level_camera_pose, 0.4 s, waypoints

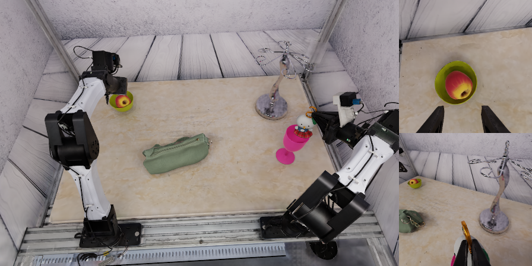R 353 597 468, -53 25 81, 84 5 54, 3. L -350 711 719, -8 76 64, 99 12 -2, 40. Camera 892, -2 83 56, 100 2 0
R588649367447525581584505554003 L413678430492576564599512498040

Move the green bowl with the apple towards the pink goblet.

R589648368445523580583501556000 L400690431500582558599493511028
